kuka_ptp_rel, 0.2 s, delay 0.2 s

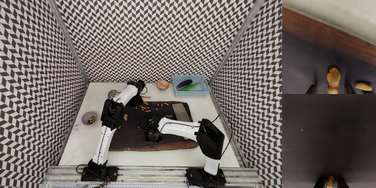R joints 60 111 77 -56 1 57, 181 -1 45, 1 0 -100, 4 -100 1, 18. L joints -25 137 121 -72 -3 -50, 437 118 51, 4 3 -100, 43 -90 -1, 33. Camera -101 74 865, 63 0 -77, 1 -100 1

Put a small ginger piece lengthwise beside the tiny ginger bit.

R: PTP_REL {A1 -0.10, A2 -0.31, A3 1.08, A4 -1.33, A5 0.00, A6 -0.10}
R: GRIP(17.0)
L: PTP_REL {A1 0.00, A2 0.02, A3 -0.24, A4 0.28, A5 -0.01, A6 0.00}
L: GRIP(32.2)
